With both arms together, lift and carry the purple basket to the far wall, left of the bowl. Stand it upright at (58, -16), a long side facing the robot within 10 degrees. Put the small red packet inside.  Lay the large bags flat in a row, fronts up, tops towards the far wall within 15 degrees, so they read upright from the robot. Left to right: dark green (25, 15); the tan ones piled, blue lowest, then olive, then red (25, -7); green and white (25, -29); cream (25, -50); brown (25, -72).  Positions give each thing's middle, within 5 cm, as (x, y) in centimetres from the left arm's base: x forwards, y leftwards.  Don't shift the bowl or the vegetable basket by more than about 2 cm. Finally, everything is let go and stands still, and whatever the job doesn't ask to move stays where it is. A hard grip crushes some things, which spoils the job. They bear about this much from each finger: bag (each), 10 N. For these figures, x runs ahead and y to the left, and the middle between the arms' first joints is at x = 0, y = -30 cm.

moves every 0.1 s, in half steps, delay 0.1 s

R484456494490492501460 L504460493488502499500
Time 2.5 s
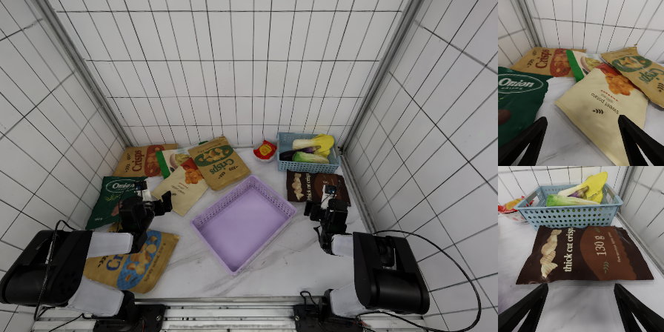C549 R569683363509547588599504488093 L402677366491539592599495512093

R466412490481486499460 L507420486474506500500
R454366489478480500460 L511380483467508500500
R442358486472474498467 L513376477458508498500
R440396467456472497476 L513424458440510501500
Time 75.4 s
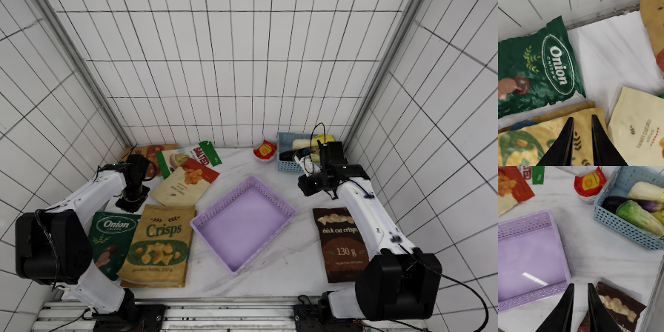C549 R544651362475583549590501543021 L388673352461591509528502596020

L537484578506520513500
L530488560505518511500
L528490562505518511500
L530488568506520513500
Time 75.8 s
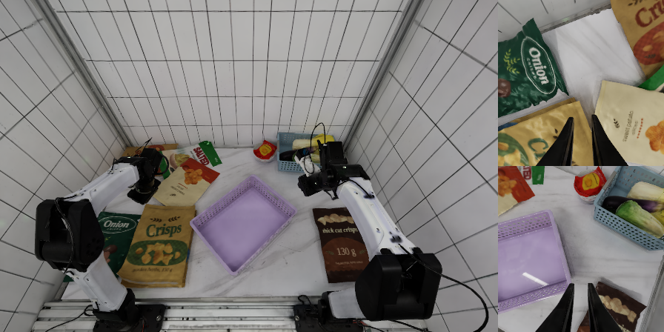C549 R544651362475583549590501543021 L394673361458590514537502593020

L540488584507524514500
L532490567507520512500
L530498563505516511500
L528506566503514509500
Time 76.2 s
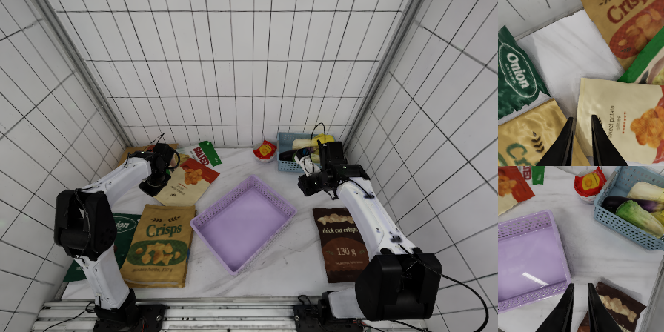C549 R544651362475583549590501543021 L400674371457588520545502589020

L533512577506514509500
L531512559504512508500
L526512548503510507500
L519506544504506505500
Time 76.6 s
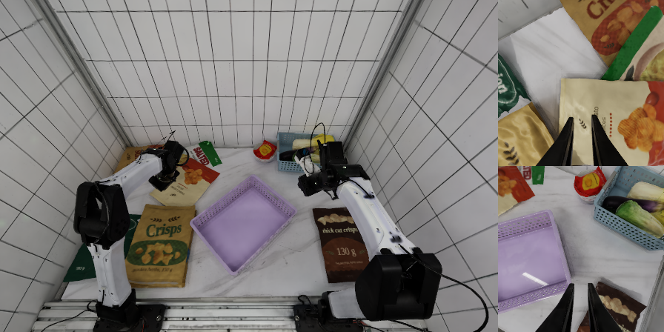C549 R544651362475583549590501543021 L406678380456587523551503586020

L518506545506504506500
L516510537504504505500
L515508532504504505500
L513502528504502505500
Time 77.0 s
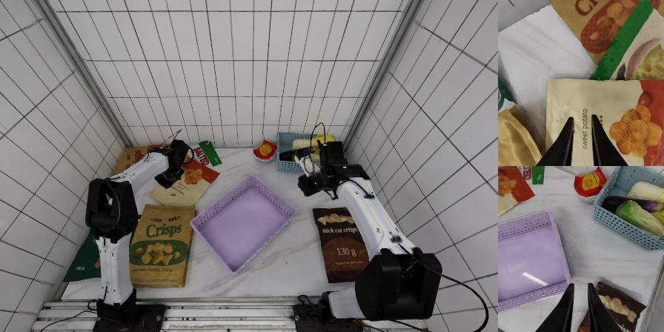C549 R544651362475583549590501543021 L408681385456586524552503585020

L511498527505502503500
L511498524
L510500521
L509502523
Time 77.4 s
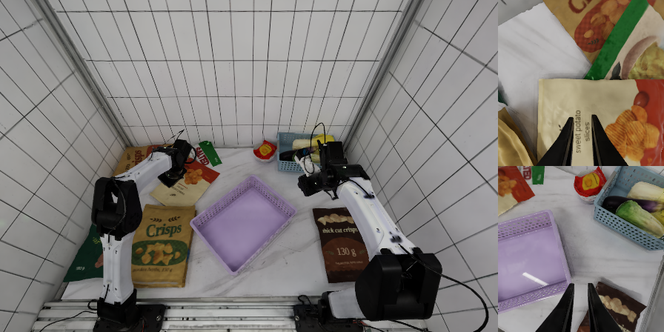C549 R544651362475583549590501543021 L409683388456586525553502585020

L508500520
L506496513
L504492508
L503492507
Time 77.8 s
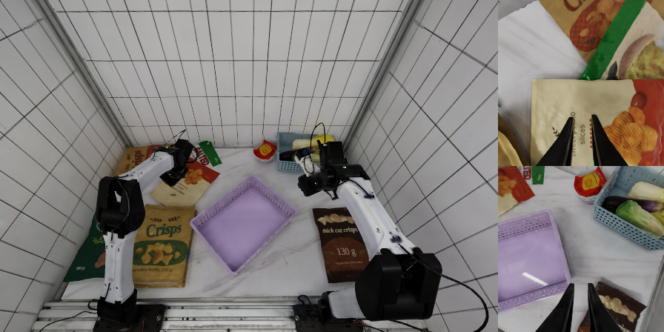C549 R544651362475583549590501543021 L410684389456586526553502585020

L503492507
L503492507
L501494506
hold
